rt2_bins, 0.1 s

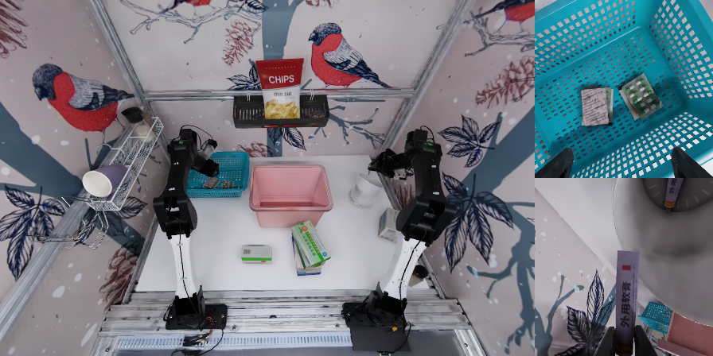R 507 -387 217, 51 42 -76, -85 40 -35, 13. L 543 317 168, 40 -21 -89, -48 -88 -1, 76. Camera -122 61 886, 65 0 -76, -1 -100 0

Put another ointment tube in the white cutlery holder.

0 128 126 126 130 131 123 225 128 128 128 128 128 128 31
